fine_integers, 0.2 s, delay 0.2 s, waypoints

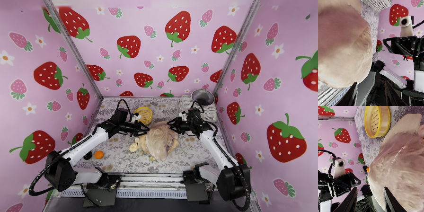R 263 -135 224, 35 80 -48, -24 -42 -87, 42. L 228 17 232, 0 -89 -46, 2 -46 89, 43. Camera -133 -60 899, 64 -1 -77, -4 -100 -2
26348,-13528,22423,-20275,4732,-2193,4223,22838,1733,23246,20531,188,-160,4253

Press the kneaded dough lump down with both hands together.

32209,-16791,24423,-19167,8244,-4938,7990,19108,7904,24246,20040,-457,-284,7987
